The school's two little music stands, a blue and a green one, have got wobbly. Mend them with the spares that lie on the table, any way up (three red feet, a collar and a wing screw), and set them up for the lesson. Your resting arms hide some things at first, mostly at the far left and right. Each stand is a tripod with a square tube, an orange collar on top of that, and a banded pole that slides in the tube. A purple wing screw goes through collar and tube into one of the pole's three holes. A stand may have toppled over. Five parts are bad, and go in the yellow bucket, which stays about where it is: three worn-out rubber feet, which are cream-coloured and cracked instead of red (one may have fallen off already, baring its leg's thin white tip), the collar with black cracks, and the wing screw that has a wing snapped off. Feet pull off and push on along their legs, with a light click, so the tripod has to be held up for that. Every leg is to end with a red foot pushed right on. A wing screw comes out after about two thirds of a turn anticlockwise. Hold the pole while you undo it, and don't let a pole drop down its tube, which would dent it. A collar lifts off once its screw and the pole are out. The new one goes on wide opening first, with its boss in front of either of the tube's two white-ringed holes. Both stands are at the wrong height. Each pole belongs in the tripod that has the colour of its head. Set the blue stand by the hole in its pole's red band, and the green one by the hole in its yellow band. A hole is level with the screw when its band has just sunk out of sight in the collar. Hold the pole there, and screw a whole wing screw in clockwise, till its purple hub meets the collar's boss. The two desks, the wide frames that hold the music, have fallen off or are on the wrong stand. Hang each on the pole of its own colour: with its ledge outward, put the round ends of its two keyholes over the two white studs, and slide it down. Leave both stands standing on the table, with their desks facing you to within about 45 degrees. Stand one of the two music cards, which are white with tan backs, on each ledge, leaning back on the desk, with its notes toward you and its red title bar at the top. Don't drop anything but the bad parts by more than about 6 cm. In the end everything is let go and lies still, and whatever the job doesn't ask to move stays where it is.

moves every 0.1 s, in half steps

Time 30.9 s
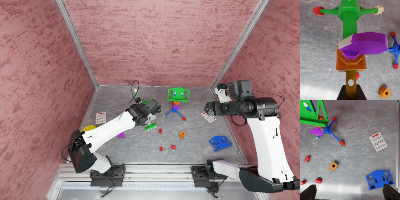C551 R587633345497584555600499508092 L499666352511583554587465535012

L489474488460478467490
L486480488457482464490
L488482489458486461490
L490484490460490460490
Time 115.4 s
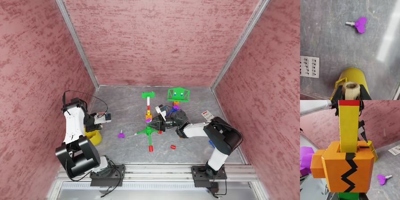C551 R498663336401495487486549586020 L425679338522597513528507404022

L420512480479482532490
L418514482480482531490
L436512486483486524490
L445512488486488522490
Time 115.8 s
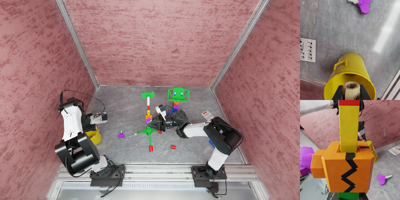C551 R498663336401495487486549586020 L416680336512599507534503406022

L449512490488490521490
L447512491488490521490
L451512493489490520490
L455510495491490519490
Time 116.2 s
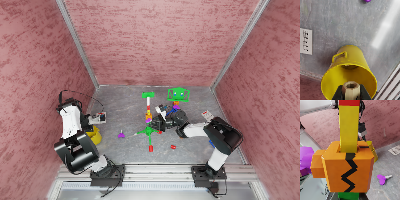C551 R498663336401495487486549586020 L412682335508600504537501407022

L458508496492492516490
L458508496492492516490
L458508496492492516490
L463508497493492515490
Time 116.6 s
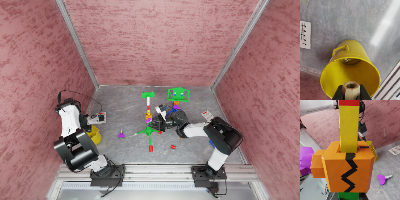C551 R498663336401495487486549586020 L409683334505600502539499408022

L469506498495494513490
L474504498495496513490
L476504497496496512490
L477504499495496511490
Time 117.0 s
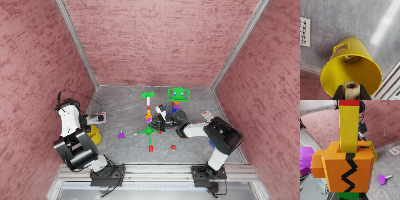C551 R498663336401495487486549586020 L408683334503600501540500408022

L479504498495496511490
L483504497496496508490
L487502499497498507490
L493500500
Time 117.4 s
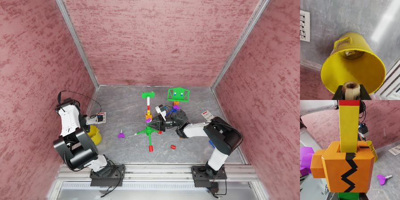C551 R498663336401495487486549586020 L405683334499600499541500409022

hold
hold
hold
hold
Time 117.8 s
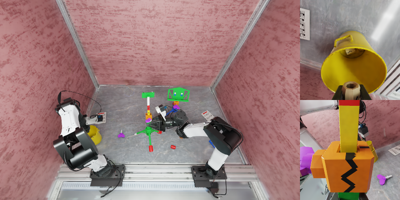C551 R498663336401495487486549586020 L405683334498600499542500409022

R526484506503510500490 L503500500502500499520
R551470513506520501490 L503500500502500499520
R566460514508526501490 L503500500502500499516
R578460521511532502490
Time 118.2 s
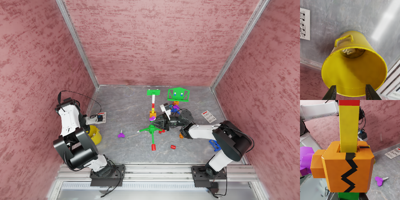C551 R505656337400493494491545589020 L405683334498600499542500409040

R578472523509532499490
R573488524505532497490
R571490524502530496490 L520490503500498497500
R572488525503532498490 L537480508500494497500
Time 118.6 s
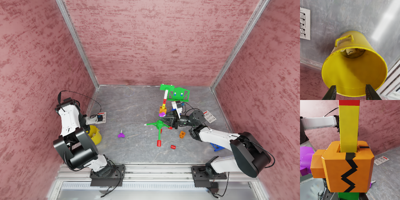C551 R517648339401490508503539592020 L405683334498600499543500410041

R571486524503530498490 L550472509499492496500
R573482524506532498490 L569474515501490494500
R572482522506530498490 L583482517504484495500
R571484524506530498490 L589490518504482495500
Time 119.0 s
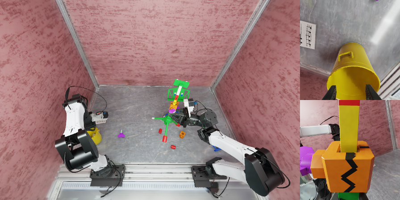C551 R529639341403487521516532593020 L415680338499600501545501410041

R572484525504530499490 L592494519503478493507
R572486525504530499490 L591502514500476493507
R571486524504528499490 L590506513500474493500
R569484522504528499490 L590508513501474492500
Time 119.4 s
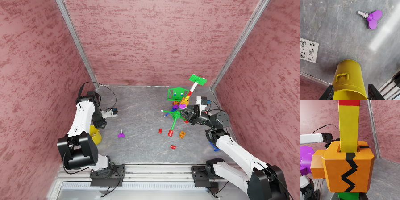C551 R541631344408482535531525592020 L429680343501600502551502414047

R569482522504526499490 L588510514504474492500
R569478522504526502490 L586508518505474494500
R570474526504526502490 L588514517507472493500
R570468526503526505490 L588518517509472491500
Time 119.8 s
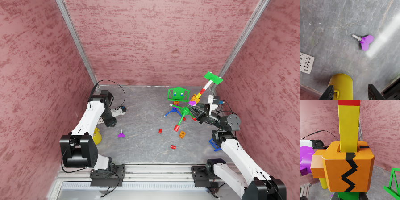C551 R553626347415479548544520588020 L443681345503600504558502418047

R570462526506526505490 L587522512510472490500
R547466518505518504490 L586524510510470490500
R524474510505510504490 L586524510513470491500
R506484505 L586522510513470491500
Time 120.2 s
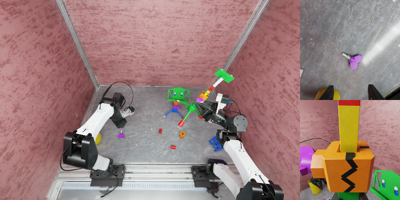C551 R561623349420477555552519583020 L457685346505600508566502425047

R502490506 L586524510515470490500
R504494509 L584522512515470490500
R504494509 L581524511513470491500
R504494509 L581526514514470492500
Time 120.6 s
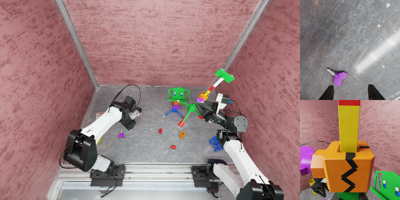C551 R561622349420477555552519584020 L472688345510599513573502432047

R503496510 L581530514513470494500
R503498510 L578536513511470495500
R504500509 L578536513511470495500
R503500508 L578534513511470495500
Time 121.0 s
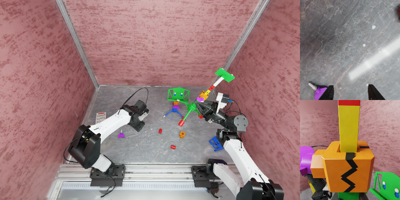C551 R561622349420477555552519584020 L486693345512598517580501440047

R503500505 L576534515512472496500
R502498503 L578532513514470495500
L580530517515470494500
L581524521515470494500
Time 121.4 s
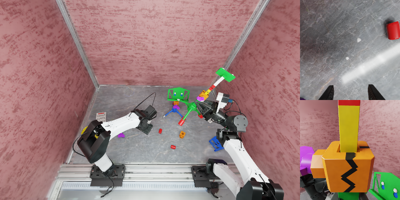C551 R561622350421476556553519583020 L498699344511597519586501448047

L585520523517472493500
L586518525517472493500
L581516521517474493500
L555510520514478495500
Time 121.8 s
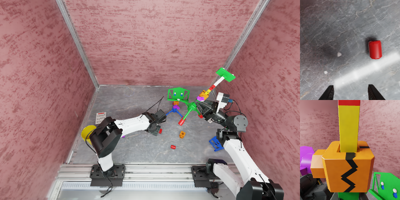C551 R561622350421476556553519583020 L511704344511597523590500457047

L545508519514480495500
L540504518512482496500
L543506516512486496500
L539508514512488499500
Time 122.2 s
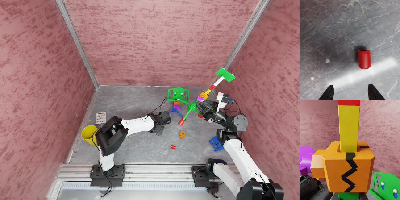C551 R561622350421476556553519583020 L517705344512596526593498464047

L532506514512490499500
L528504515512492499500
L525504514512492499500
L522504514510492500500
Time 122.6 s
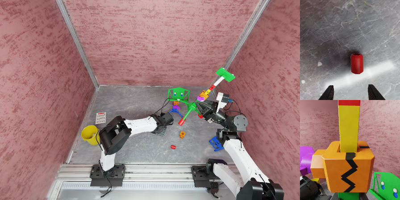C551 R561622350421476556553520583020 L520707344512595527594498467047

L524504513510494500500
L521504512510494500500
L515502511510496500500
L511500512510496503500
